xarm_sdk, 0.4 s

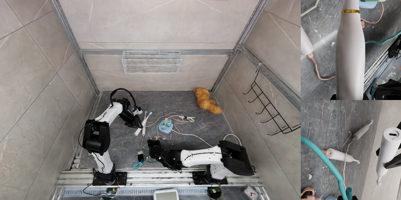R 181 65 121, 74 48 -47, 43 20 88, 9. L 277 129 138, -24 -66 -71, -25 -66 70, 24. Camera -121 67 886, 65 -1 -76, -1 -100 1
right.set_servo_cartesian([180.6, 65.5, 121.4, 118.3, -3.3, 121.3])
right.set_gripper_position(83)
left.set_servo_cartesian([277.5, 129.4, 138.3, 135.2, -0.6, -20.2])
left.set_gripper_position(211)

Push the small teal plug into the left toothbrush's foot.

right.set_servo_cartesian([179.4, 68.7, 123.4, 117.6, -3.4, 121.6])
right.set_gripper_position(0)
left.set_gripper_position(0)
